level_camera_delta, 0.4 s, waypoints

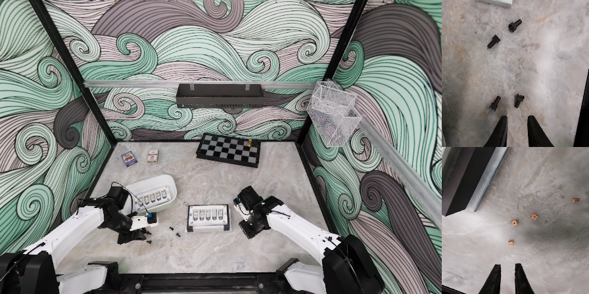R 123 788 306, -9 99 14, 83 0 56, 15. L -295 789 281, 40 91 0, 19 -9 -98, 22. Camera 854, 1 72 69, 100 -1 0

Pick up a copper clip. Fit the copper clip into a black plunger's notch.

R501537503504483504499 L505512497508532487501
